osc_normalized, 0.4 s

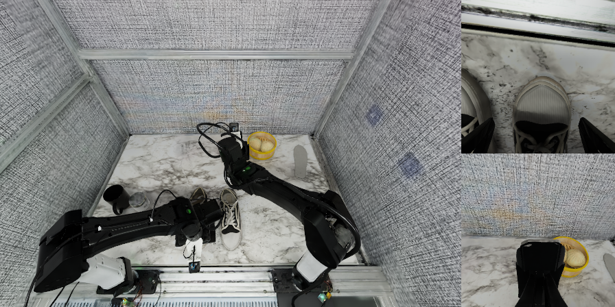R 447 -82 267, 96 -9 -27, -7 -99 8, 7. L 126 65 74, 1 -2 -100, -10 99 -2, 88. Camera -59 -53 800, 64 -1 -77, -1 -100 0

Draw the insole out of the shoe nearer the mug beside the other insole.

[0.026, -0.301, 0.002, -0.013, -0.128, -0.072, 1.00, 0.055, 0.066, 0.103, 0.004, -0.002, 0.174, -0.91]
